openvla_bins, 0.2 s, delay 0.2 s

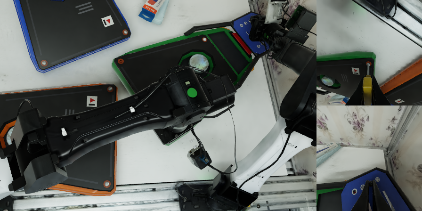R 309 -276 858, -22 -64 74, 97 -8 23, 10. L 34 57 663, -4 31 95, -83 51 -20, 12. Camera 735, 19 -36 -92

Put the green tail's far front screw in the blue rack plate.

128 128 129 128 128 128 13 128 128 128 128 128 128 0
